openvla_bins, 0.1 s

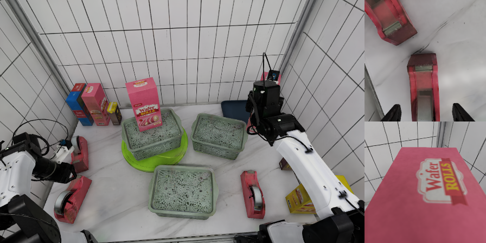R 300 -86 689, 40 -42 82, 91 27 -31, 61. L -445 208 731, 7 46 88, 99 11 -13, 57. Camera 818, -2 -66 -75

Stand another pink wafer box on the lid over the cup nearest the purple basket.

124 126 131 127 118 118 139 128 128 128 128 128 128 155
